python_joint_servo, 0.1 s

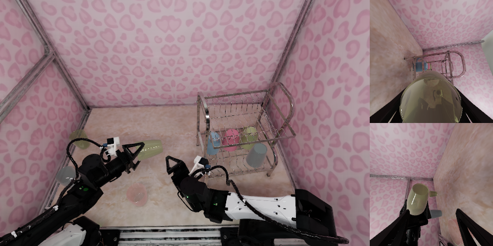R joints 71 63 30 19 39 90, 213 -19 214, 84 51 -20, -9 -23 -97, 85. L joints -27 50 22 24 20 -79, 268 102 241, 68 -73 -7, -7 -17 98, 76. Camera -132 -77 875, 64 1 -76, -1 -100 -2
right.servo_j([1.236, 1.106, 0.515, 0.339, 0.676, 1.575])
right.gripper.move(0.085)
left.servo_j([-0.467, 0.875, 0.390, 0.419, 0.349, -1.371])
left.gripper.move(0.076)

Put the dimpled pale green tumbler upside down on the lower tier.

right.servo_j([1.231, 1.130, 0.555, 0.504, 0.649, 1.557])
left.servo_j([-0.476, 0.878, 0.388, 0.533, 0.340, -1.404])
left.gripper.move(0.036)
